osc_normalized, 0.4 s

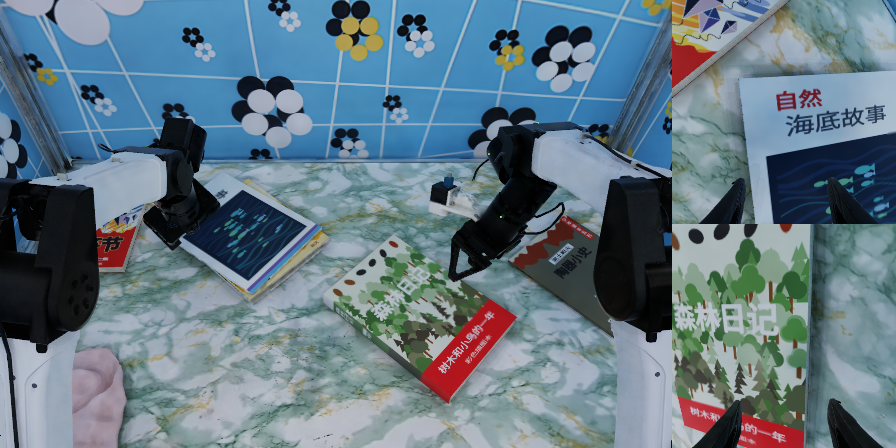R 409 -203 70, -7 35 -93, 68 -67 -31, 61. L 516 261 56, 43 14 -89, 71 -67 24, 61. Camera -101 12 716, 68 -1 -73, -1 -100 0

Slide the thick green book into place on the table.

[-0.025, 0.012, -0.204, -0.015, 0.002, -0.005, -0.29, 0.000, 0.000, 0.000, 0.000, 0.000, 0.000, -0.30]
